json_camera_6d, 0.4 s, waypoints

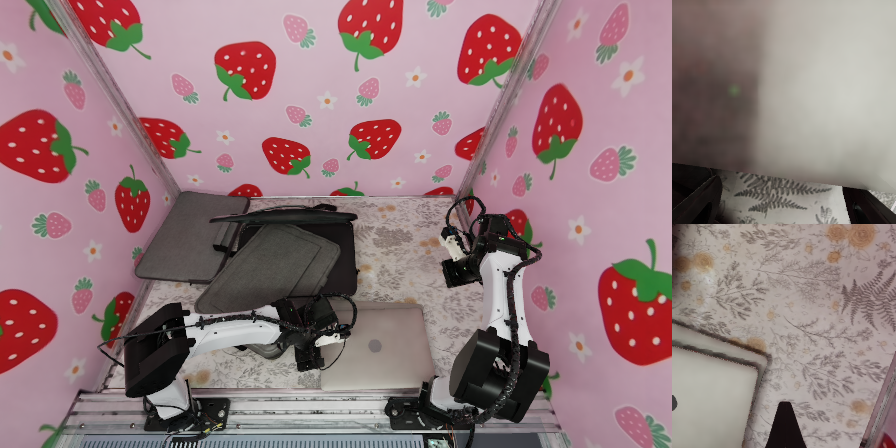R 305 141 791, -15 34 93, 96 -16 21, 0. L -61 349 818, 19 58 79, 18 77 -61, 87. Camera 879, -2 -63 -78
{"right": {"position": [0.305, 0.141, 0.791], "rotation": [-0.221, -0.926, 0.306, 0.964, -0.160, 0.213], "gripper": 0.000}, "left": {"position": [-0.061, 0.349, 0.818], "rotation": [0.966, -0.256, -0.041, 0.179, 0.771, -0.612], "gripper": 0.087}}

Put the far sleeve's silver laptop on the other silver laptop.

{"right": {"position": [0.305, 0.141, 0.791], "rotation": [-0.219, -0.926, 0.307, 0.965, -0.158, 0.211], "gripper": 0.000}, "left": {"position": [-0.069, 0.354, 0.822], "rotation": [0.968, -0.250, -0.023, 0.182, 0.762, -0.622], "gripper": 0.088}}
